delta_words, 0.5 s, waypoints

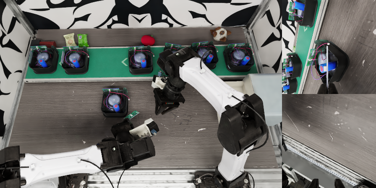R 54 736 257, -34 85 -40, 89 43 17, 17. L -69 748 222, 1 58 81, 32 77 -55, 1. Camera 881, -2 91 41, 100 2 0

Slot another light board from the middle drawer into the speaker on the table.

R right 0 open 1 L left 93 up 7 away 43 tipnear 17 ccw 30 tipright 21 close 1
